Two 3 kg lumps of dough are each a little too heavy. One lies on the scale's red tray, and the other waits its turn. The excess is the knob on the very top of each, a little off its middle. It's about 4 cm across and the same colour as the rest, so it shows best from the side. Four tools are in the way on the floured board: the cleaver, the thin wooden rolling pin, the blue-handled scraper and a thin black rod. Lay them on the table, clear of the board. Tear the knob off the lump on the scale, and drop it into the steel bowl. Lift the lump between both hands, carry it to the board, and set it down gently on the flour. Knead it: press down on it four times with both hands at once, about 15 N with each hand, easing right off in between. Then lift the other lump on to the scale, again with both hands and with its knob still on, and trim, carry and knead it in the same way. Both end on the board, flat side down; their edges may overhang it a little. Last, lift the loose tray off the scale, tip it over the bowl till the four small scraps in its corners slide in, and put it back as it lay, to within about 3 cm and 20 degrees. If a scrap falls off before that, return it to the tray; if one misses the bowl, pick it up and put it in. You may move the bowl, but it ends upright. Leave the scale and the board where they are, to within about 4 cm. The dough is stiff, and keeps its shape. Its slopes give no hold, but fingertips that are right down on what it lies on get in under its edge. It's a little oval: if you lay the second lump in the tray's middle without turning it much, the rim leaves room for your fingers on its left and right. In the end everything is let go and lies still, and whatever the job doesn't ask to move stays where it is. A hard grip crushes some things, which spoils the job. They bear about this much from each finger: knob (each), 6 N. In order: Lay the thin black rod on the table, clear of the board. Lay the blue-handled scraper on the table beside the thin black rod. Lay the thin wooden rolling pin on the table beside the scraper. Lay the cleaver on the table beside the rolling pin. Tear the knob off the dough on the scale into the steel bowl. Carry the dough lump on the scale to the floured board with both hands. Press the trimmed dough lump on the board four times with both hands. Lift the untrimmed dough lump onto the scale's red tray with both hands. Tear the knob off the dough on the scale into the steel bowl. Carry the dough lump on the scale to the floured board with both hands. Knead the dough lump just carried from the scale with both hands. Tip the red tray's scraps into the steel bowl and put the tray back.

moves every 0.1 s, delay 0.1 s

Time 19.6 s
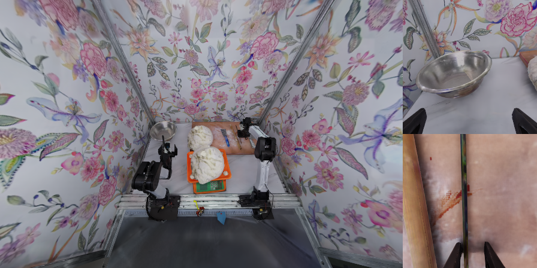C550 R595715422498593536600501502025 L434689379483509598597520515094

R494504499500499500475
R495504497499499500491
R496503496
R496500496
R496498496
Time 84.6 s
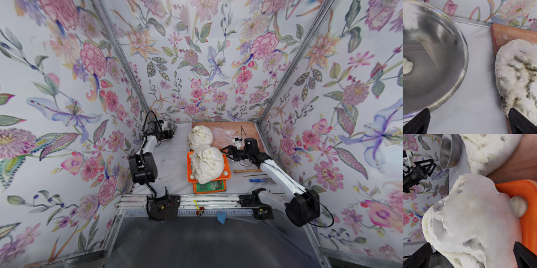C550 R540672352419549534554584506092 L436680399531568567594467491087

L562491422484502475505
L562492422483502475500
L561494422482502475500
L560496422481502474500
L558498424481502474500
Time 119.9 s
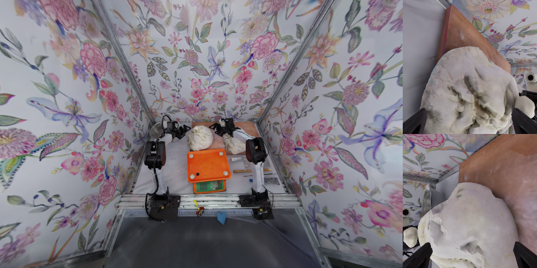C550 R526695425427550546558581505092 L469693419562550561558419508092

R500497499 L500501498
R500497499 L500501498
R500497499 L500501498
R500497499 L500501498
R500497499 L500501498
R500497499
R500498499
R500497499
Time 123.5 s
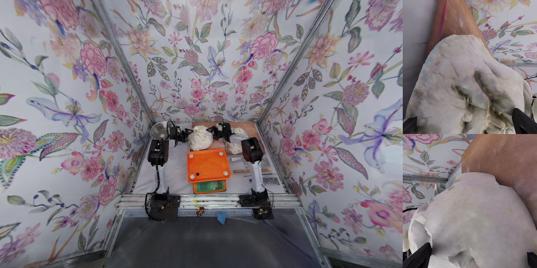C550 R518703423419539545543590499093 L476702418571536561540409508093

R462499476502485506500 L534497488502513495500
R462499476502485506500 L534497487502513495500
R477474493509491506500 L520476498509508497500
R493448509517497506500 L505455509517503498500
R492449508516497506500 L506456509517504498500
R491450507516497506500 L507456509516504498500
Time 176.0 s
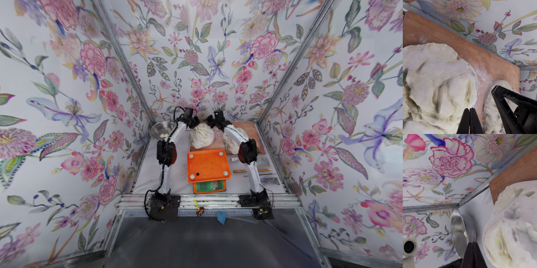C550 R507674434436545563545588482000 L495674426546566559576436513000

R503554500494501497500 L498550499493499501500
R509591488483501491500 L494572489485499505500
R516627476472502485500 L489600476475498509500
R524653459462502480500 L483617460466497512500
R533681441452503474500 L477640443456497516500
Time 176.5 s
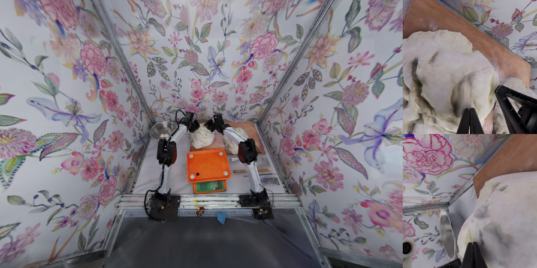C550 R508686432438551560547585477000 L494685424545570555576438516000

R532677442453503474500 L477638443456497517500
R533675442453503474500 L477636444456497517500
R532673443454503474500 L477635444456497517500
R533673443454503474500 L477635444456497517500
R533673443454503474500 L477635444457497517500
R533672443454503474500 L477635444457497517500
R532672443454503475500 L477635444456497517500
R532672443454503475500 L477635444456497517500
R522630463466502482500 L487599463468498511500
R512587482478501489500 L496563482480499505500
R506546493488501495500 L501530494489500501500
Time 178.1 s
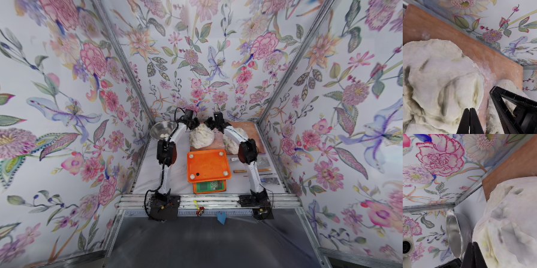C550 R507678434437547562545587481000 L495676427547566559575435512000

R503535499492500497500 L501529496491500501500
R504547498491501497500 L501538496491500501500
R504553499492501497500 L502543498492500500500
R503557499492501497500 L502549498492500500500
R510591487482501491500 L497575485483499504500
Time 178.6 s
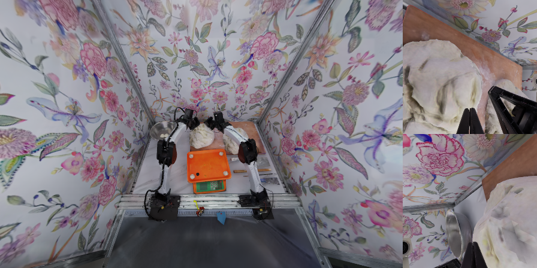C550 R508681433437549561546586479000 L495678426546567558576436514000

R516626474471502486500 L493599474474499507500
R524656456461502480500 L487618459465498511500
R533685438451502474500 L482636444457497515500
R533681438451503474500 L482634444457497515500
R533679439451503474500 L480632446458497515500
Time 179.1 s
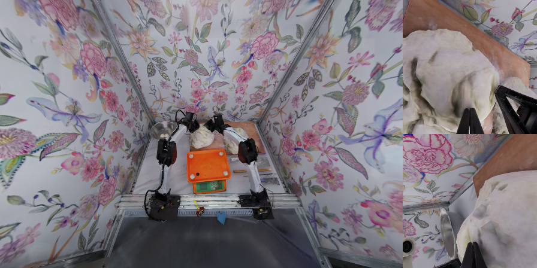C550 R508686432437550559547585477000 L494685424546570555576437516000

R533676440452503474500 L478631446458496516500
R533676440452503474500 L479631446458497516500
R533677439452503474500 L479631446458497516500
R533676439452503474500 L478631446458496516500
R533675440452503474500 L478631446457496516500
R533675440452503474500 L478631446457496516500
R525632463465503481500 L483598465468497511500
R518590486478504488500 L489566485479497507500
R512548498488503494500 L495532496489498503500
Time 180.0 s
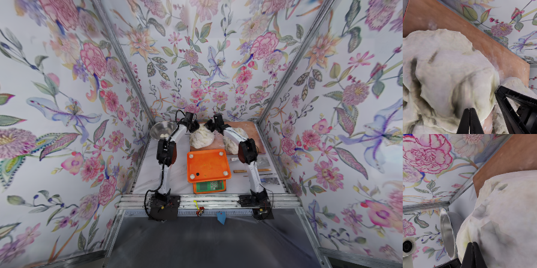C550 R508686432437550559547585477000 L494685424547569555576437516000

R505506509499503500500 L502498506499499499500
R504500508498503499500 L502491506
R503493508498502499500 L502483506
R504496506496502499500 L501485504
R505506503494502498500 L500496500494499501500
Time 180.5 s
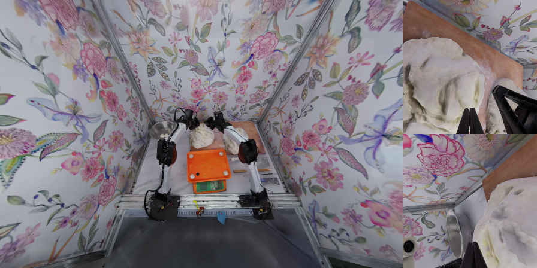C550 R508677434436546562545587481000 L495676426547566558575435513000

R507520500491502496514 L499511494494502506514
R508526499491502495508 L500519490495504510506
R513526498493503494515 L502523477499509518507
R517525496495503493508 L504518466505513524500
R523521493496504492520 L507511447510518529511
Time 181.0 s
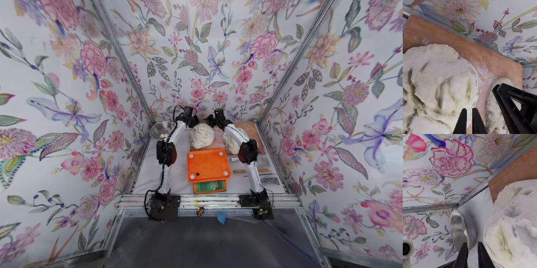C550 R508673433437548562546587480014 L494673424544569558581441509007

R528510490499504492514 L510496438516521530508
R534497489502504492520 L511486433520522530511
R538491489504504493513 L509485433522521529508
R539491491505504493518 L508493432520519529510
R538496490504504493512 L506501431519517529507
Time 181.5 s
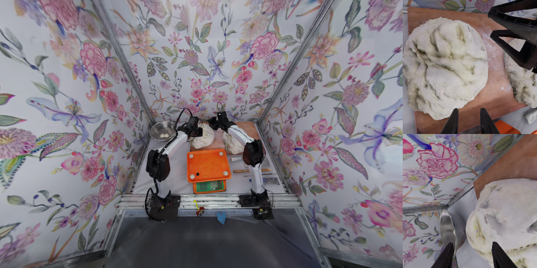C550 R517674427444553563552582477046 L499671394535573559594474477024

R538501490504504492517 L505505431517516528510
R538503488503504492511 L504506431517515527507
R539503487503504492517 L503506431517513526509
R540501487503504492512 L503507430516512526506
R541500487504504492517 L502509430516511527509
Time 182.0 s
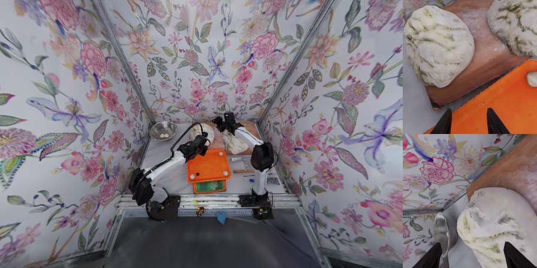C550 R530671421450554568558579479073 L505670361530569566586510451039

R542500486503503492511 L499512431516510528507
R544501484503504491512 L494517430516509530507
R546502483503504491507 L491520430517508531500
R548502481503504490500 L490521432519508532500
R550502480503504490500 L488522434521507532500
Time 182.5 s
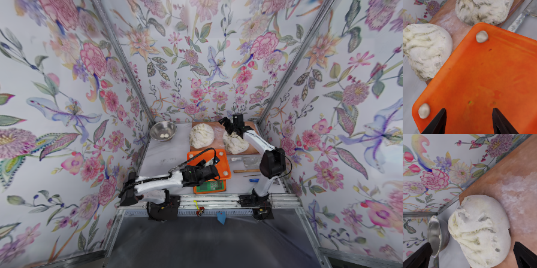C550 R546666414458554573563575481092 L512672328531562572564543436049

R552501479503504489500 L488526443523508534500
R553502477503505488500 L489525450525508533500
R550502476502504487500 L491518467526509529500
R547502475501504486500 L494513478526511527500
R539505479500503488500 L494509493523510522500
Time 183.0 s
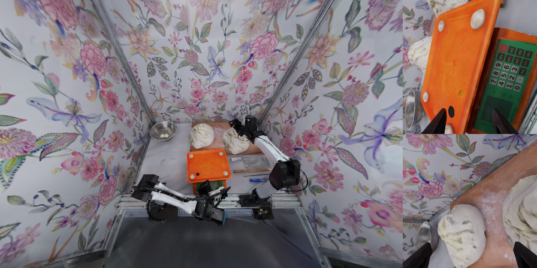C550 R565659405468551580571569484092 L514683301525555579527575439049

R532509481498503489500 L495507502521510520500
R520515486496502492500 L497507515516507515500
R512518491495501494500 L499511524513505513500
R507519493494500496500 L501510526510503509500
R505519494494500497500 L503505524509502505500
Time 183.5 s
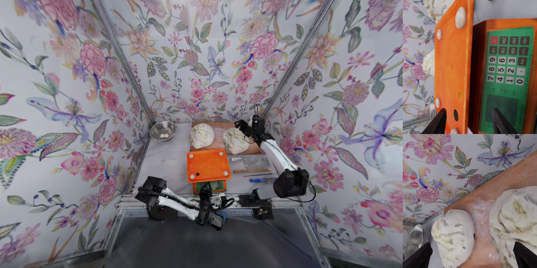C550 R573654400474549583576563487092 L514688302525548584509585449049

R505518495494501498500 L503500514507502503500
R505518496494501498500 L501498508507502503500
R505519497494501498500 L498499506506501504500
R505519497494501498500 L495500506506500505500
R505518498495501499500 L493500506506499505500
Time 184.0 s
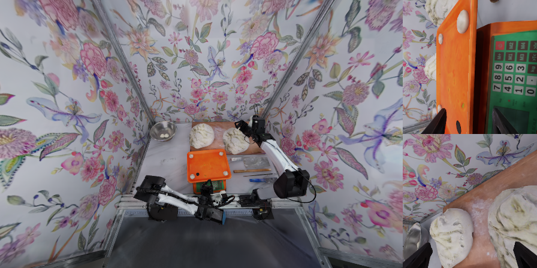C550 R573655399474550583577562487092 L516688305528546584508587451049

R504517498495501499500 L492500507505498505500
R504513499496501499500 L493501506505498505500
R502508500 L494502505504499504500
R501505501 L496503502502499503500
R500504502 L498504501
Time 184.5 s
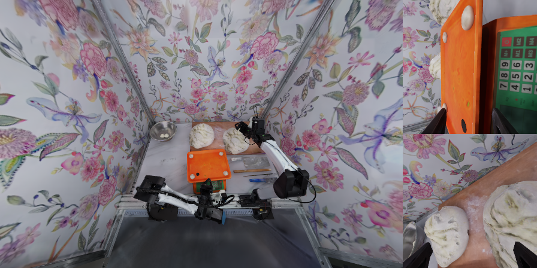C550 R574658398476553581578560484092 L515687307526543587506589454049

R500504502 L500503500
R500504502 L501502499
R500503501
hold
hold
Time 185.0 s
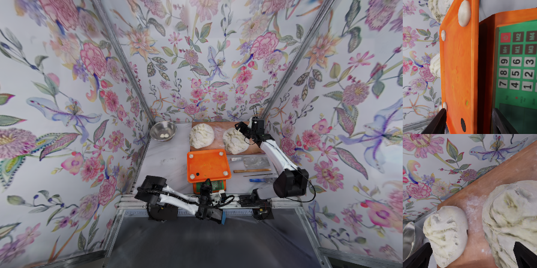C550 R575659399476554581578560483092 L514688307525542587505589455049

hold
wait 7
L501501503
L501504506
L501506510501500501500
L500509513
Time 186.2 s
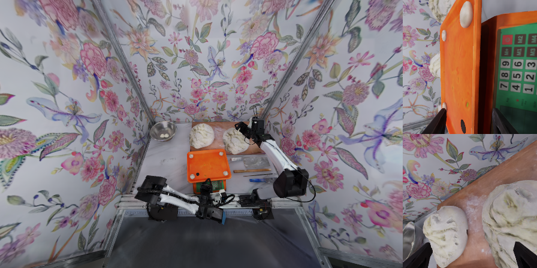C550 R575659399476554581578560483092 L515688308525542587506589455049

L500510514
L500510514
L502507512
L503506510
L502503506
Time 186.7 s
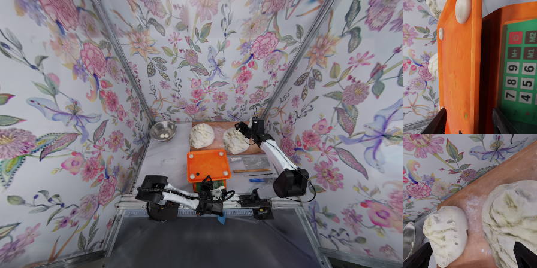C550 R575659399476554581578560483092 L515691313523542588505590456049

L501502503
hold
L498501500
L497501501
L497502501
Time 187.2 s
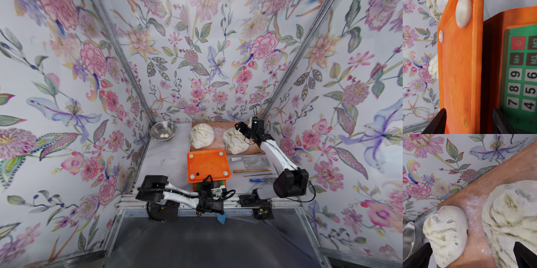C550 R575659399476554581578560483092 L516692314524541588505590456049

L497501500
hold
hold
hold
hold
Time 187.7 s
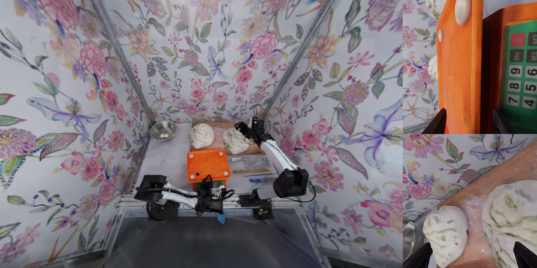C550 R575659399476554581578560483092 L516692314525542587505590456049

hold
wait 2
L501503498501500499460
L501506496500500499460
L501506497500500499469
L501505498501500499490
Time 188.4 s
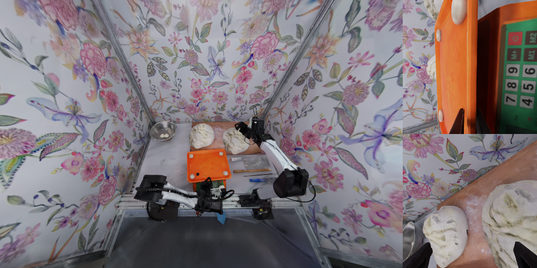C550 R575659399476554581578560483092 L515693314525543587504589455007

L501502500
L501498500503499499500
L501495500504499499500
L501492501504499499498
L501480503507498498498
L501467505509497497498
L500451505511497497498
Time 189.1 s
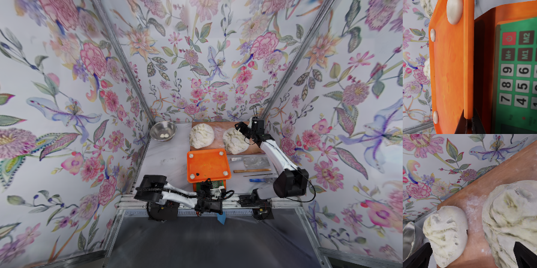C550 R575659399476554581578560483092 L515694314525544586504588453003

L501436506512497496498
L495436515512496494498
L487443524513496493498
L476454539513495495498
L469462550512494495498
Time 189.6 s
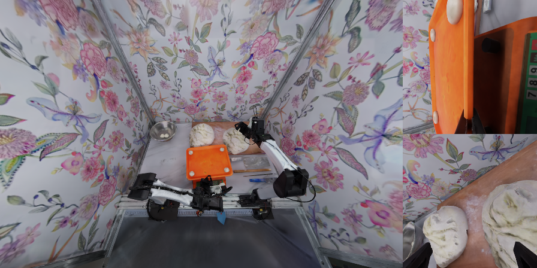C550 R575659399476554581578560483092 L514681316527543586509588454003

L469466555510495495498
L475466553509498494498
L482465551508501493498
L485464550508503492498
L487462551509505492498
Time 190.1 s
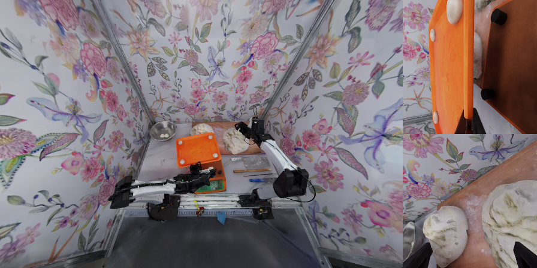C550 R575659399476554581578560483092 L497676337521539590514590458003

L488460551511506491498
L489457552512507491498
L491454552513508490498
L491451553515509490498
L492448555516509491498
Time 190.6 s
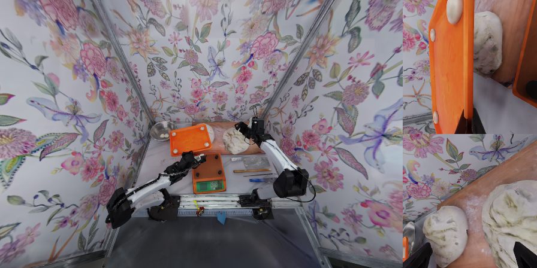C550 R575659399476554581578560483092 L483674357518540590515589457003

L493447557517509492498
L494440559519510492498
L494432562522510491498
L493425564524509491498
L491424565525509492498
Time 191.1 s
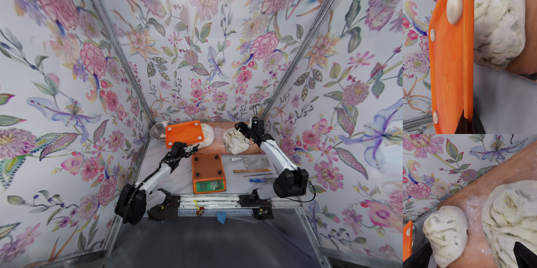C550 R575659399476554581578560483092 L470677376519546587515586452003

L489425566525508494498
L487432565523508495498
L485437565521507496498
L486443560519507497498
L487446557518507498498
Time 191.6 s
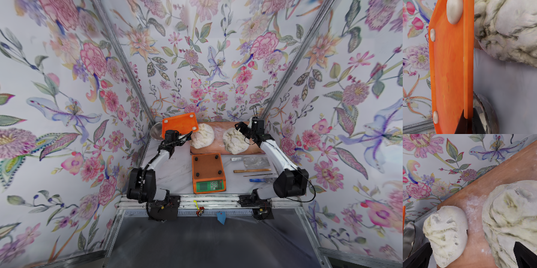C550 R575659399476554581578560483092 L459673396521545587519586452003

L493450545517507498498
L498454535515506499498
L504456524515506499498
L508455519516506499498
L508453518517505499498
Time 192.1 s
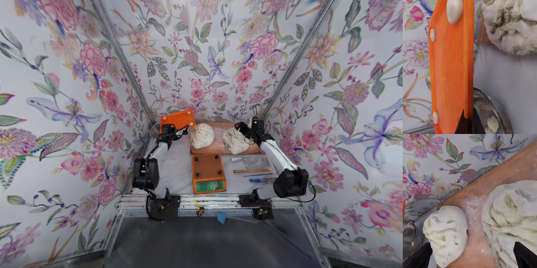C550 R575659399476554581578560483092 L453674406523546586520584449003

L506451518518504500498
L506451519518504500498
L506450519519504500498
L505452518518503500498
L504460514516502500498
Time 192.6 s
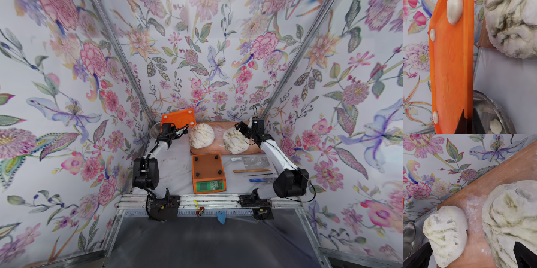C550 R575659399476554581578560483092 L454670408525544586519585451003

L502471510513501500498
L501480507510501499498
L501486505507500499498
L500490504505500500498
L499494502503499500498
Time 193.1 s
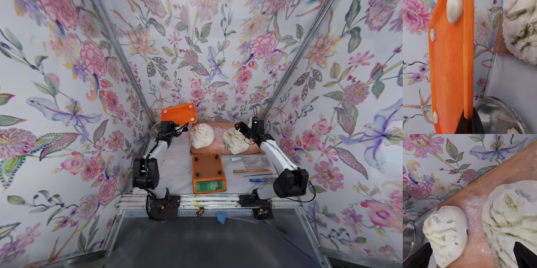C550 R575659399476554581578560483092 L455663410527534590518590460003

L499498501
hold
hold
L499502500
L499502500
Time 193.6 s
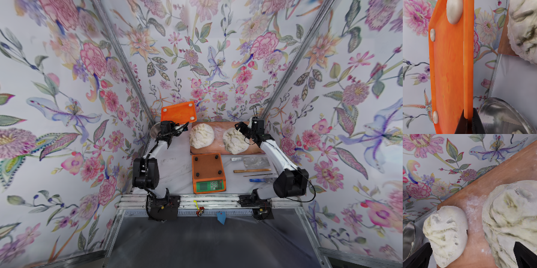C550 R575659399476554581578560483092 L455661411527532591518591463003

L499503500
L499502499
L499502499
L500502499
L500502499
L500502499
L500502499
L501507499499501496498
L501511499498502493498
L501518498497503486498
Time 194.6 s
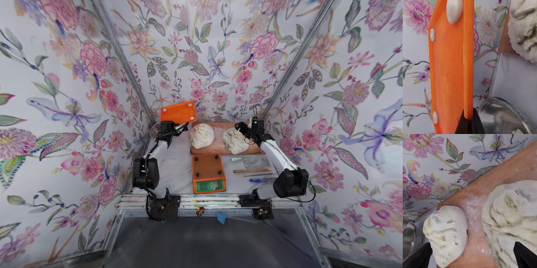C550 R575659399476554581578560483092 L455661411526532591519591463003

L501524498497503480498
L499527497496504477498
L499524497497504475498
L498515497499504474498
L497506497501504473498
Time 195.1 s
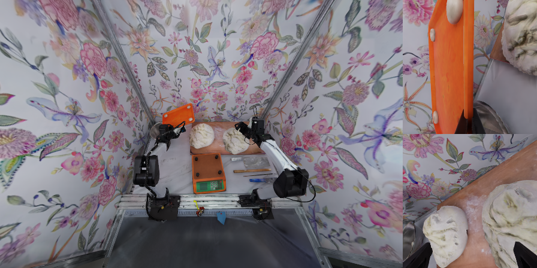C550 R575659399476554581578560483092 L453670410533530590538583458003

L495499497502504473498
L494496496503504474498
L492493495503504474498
L490492494503504474498
L488489493503504474498
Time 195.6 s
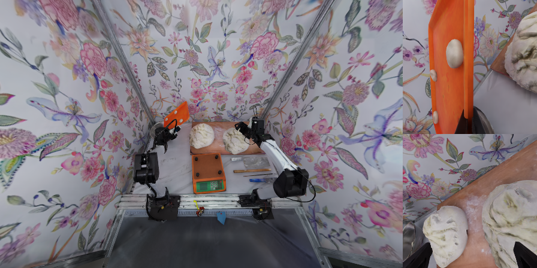C550 R575659399476554581578560483092 L448670410540517590561568460003

L487487493503504474498
L486486492503504475498
L486487492503504475498
L489492492501504479498
L491498493500504483498
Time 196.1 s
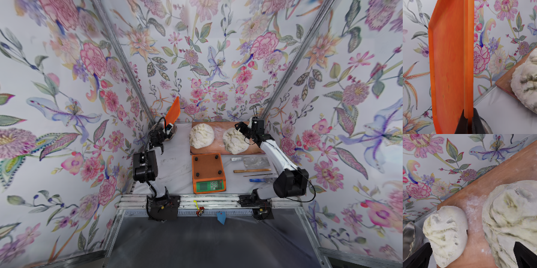C550 R575659399476554581578560483092 L441663410543499590579550464003

L497504494498504489498
L500509495497503493498
L501512496496502496498
L501514497496501497498
L500515497496501498498
